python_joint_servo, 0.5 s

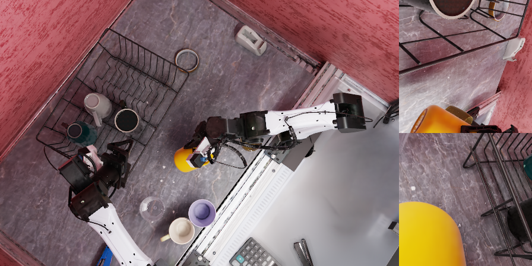R joints 42 65 40 -11 -10 -42, 243 -51 166, 48 65 -59, 86 -21 47, 9. L joints -16 108 106 -68 45 -39, 365 78 240, 4 -74 -67, 24 -64 73, 94. Camera 138 38 1352, 9 -12 -99, -80 -60 0
right.servo_j([0.732, 1.141, 0.701, -0.190, -0.174, -0.739])
right.gripper.move(0.009)
left.servo_j([-0.273, 1.882, 1.850, -1.185, 0.779, -0.682])
left.gripper.move(0.094)

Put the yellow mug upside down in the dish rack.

right.servo_j([0.595, 1.164, 0.661, 0.283, -0.431, -0.872])
right.gripper.move(0.000)
left.servo_j([-0.206, 1.816, 1.829, -1.352, 1.010, -0.834])
